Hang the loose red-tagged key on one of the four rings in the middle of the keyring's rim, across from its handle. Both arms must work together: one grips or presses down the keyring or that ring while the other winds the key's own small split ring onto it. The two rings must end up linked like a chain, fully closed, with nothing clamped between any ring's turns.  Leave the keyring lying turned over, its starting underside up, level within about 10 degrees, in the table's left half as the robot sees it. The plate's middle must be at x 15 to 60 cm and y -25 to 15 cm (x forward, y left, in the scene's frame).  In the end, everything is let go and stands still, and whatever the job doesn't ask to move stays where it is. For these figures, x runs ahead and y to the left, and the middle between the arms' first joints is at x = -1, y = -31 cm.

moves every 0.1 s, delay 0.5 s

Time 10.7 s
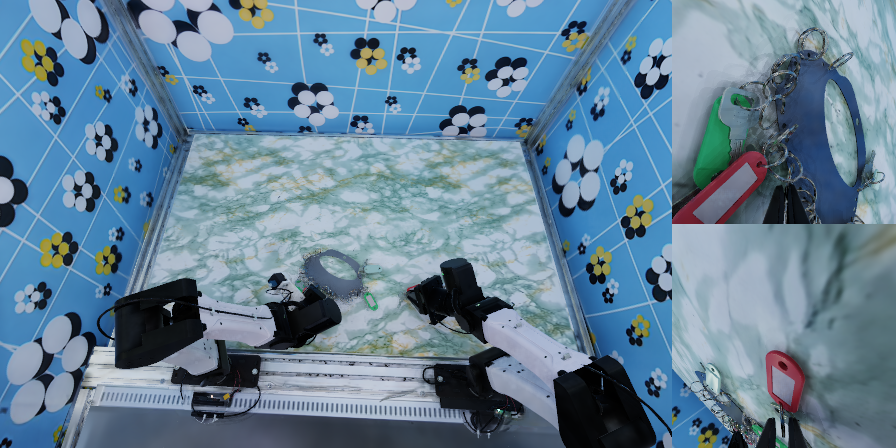C560 R546726326450577540531559426004 L488726328519567571562435545002

R500500500500500500505
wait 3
R500493500 L496498501501506503500
R500485500 L492495502502512506500
R500480501502499498500 L488493503504517509500
R502480500502497496500 L489491504505520510500
R504486498503494492500 L494489505506522509500
R505490498504491489500 L496488506506523509500
R505492500507488486500 L498487507507524508500
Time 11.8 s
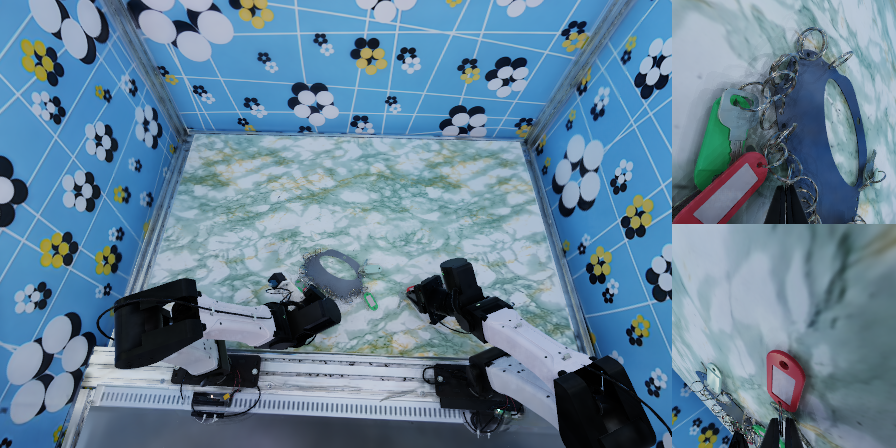C560 R546723328450576542531561427003 L486726328520568571567438541002

R505492503510486485500 L499487507507524508500
R506492505512485483500 L499488507508525508500
R506492506513484482500 L500488507509526507500
R506492507513484481500 L501489507509526507500
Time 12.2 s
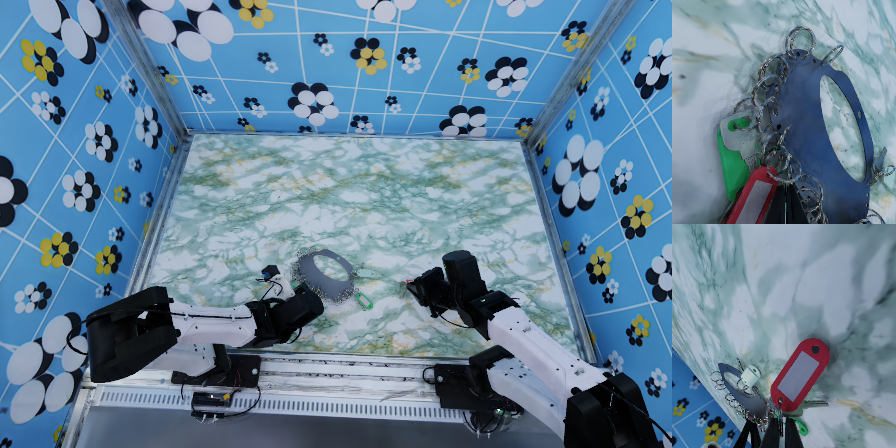C560 R545716329451576544537563432003 L480725330525568568579445526002

R506492508513484481500 L502488508510526506500
R506492509514484481500 L504488509511527506500
R506491509514483481500 L504487509512527505500
R506491509514483480500 L505487510513527504500
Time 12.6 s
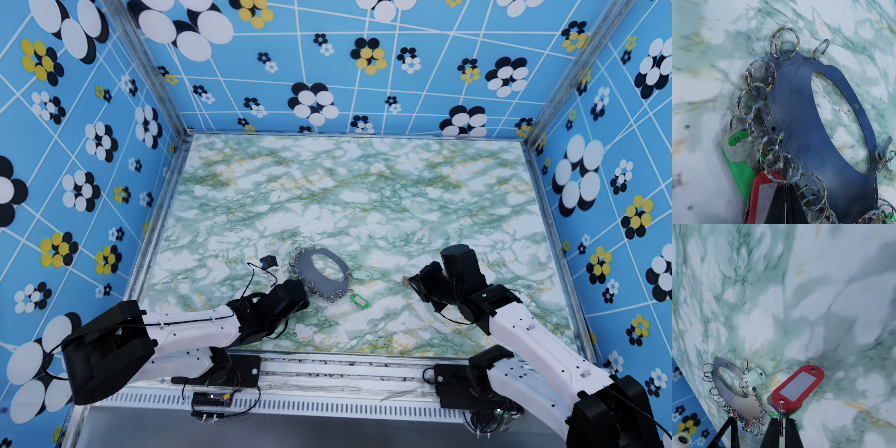C560 R545712331455577546552564444003 L476724332531569566587451510002

R506490509514483480500 L506486510514528503500
R505490509515483480500 L506485511514528503500
R506490510515483481500 L507484512515528503500
R506490510515483481500 L507484513516529503500
